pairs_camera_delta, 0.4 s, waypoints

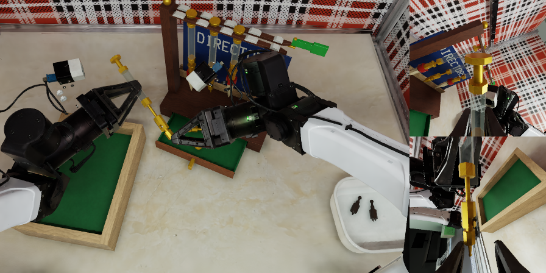R -42 2 619, -95 27 18, 17 -5 98, 34. L -127 -84 613, 74 -62 24, 17 -17 -97, 14. Camera 755, 3 -47 -88

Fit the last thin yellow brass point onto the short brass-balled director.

R: position x=+80 y=-17 z=-18 rotation rx=+5.0 ry=+6.2 rz=+1.7 | L: position x=+4 y=+1 z=+0 rotation rx=+0.0 ry=-1.0 rz=-0.4 grip=-14
